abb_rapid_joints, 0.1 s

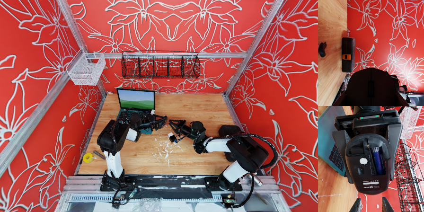R joints 37 93 31 58 -18 -84, 317 -9 168, 59 80 -8, 14 0 99, 24. L joints -17 109 39 76 62 -99, 331 40 165, 18 -98 3, 7 5 100, 58. Camera -137 67 870, 65 0 -76, 0 -100 0
T_ROB_R: MoveAbsJ [36.6,93.0,30.7,58.2,-17.5,-84.4], vmax, fine, tool0;
T_ROB_R: g_MoveTo 24.0;
T_ROB_L: MoveAbsJ [-17.1,109.3,38.6,75.6,61.6,-98.9], vmax, fine, tool0;
T_ROB_L: g_MoveTo 58.3;

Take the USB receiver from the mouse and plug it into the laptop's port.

T_ROB_R: MoveAbsJ [50.2,91.2,27.7,58.8,8.0,-86.6], vmax, fine, tool0;
T_ROB_R: g_MoveTo 20.7;
T_ROB_L: g_MoveTo 17.0;
